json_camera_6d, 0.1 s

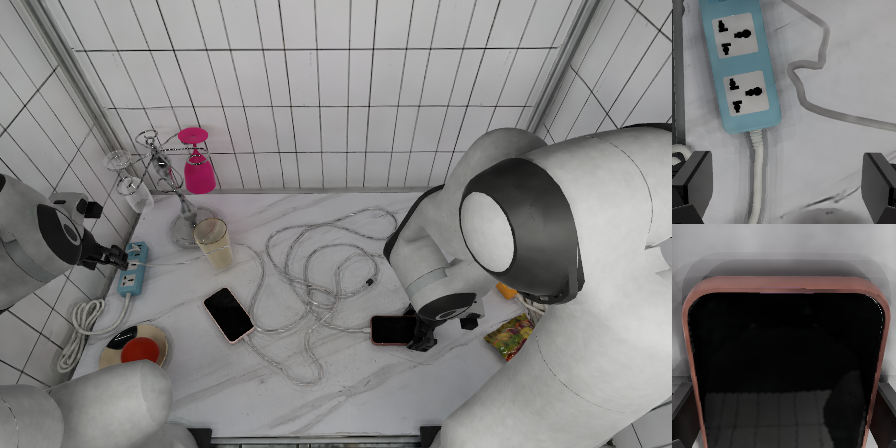R 180 256 923, -29 60 75, -1 78 -63, 72. L -516 92 856, 2 43 90, 100 2 -3, 65. Camera 892, -1 -63 -78
{"right": {"position": [0.180, 0.256, 0.923], "rotation": [0.956, 0.194, 0.221, -0.013, 0.779, -0.627], "gripper": 0.072}, "left": {"position": [-0.516, 0.092, 0.856], "rotation": [0.029, -0.901, 0.432, 0.999, 0.015, -0.035], "gripper": 0.065}}

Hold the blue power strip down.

{"right": {"position": [0.179, 0.258, 0.924], "rotation": [0.956, 0.193, 0.220, -0.011, 0.775, -0.632], "gripper": 0.032}, "left": {"position": [-0.532, 0.089, 0.878], "rotation": [-0.077, -0.902, 0.425, 0.997, -0.065, 0.042], "gripper": 0.065}}
